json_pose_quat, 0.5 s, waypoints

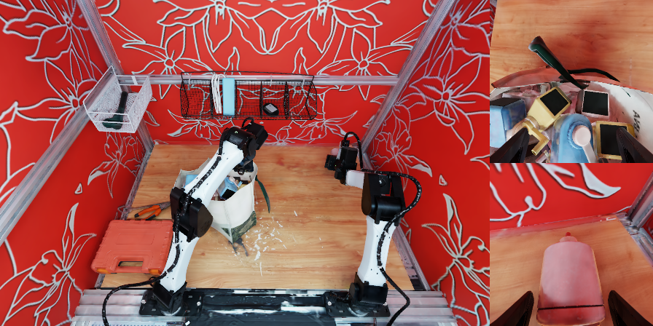R 605 -386 56, 84 -18 -52, -21 -98 1, 73. L 418 119 221, 41 30 -86, 17 -95 -26, 85. Camera -135 67 880, 65 0 -76, 0 -100 0
{"right": {"position": [0.605, -0.386, 0.056], "rotation": [0.057, 0.867, -0.088, 0.488], "gripper": 0.073}, "left": {"position": [0.418, 0.119, 0.221], "rotation": [0.146, -0.963, -0.053, -0.222], "gripper": 0.085}}

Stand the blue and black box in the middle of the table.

{"right": {"position": [0.576, -0.381, 0.093], "rotation": [0.051, 0.867, -0.091, 0.486], "gripper": 0.074}, "left": {"position": [0.418, 0.119, 0.222]}}
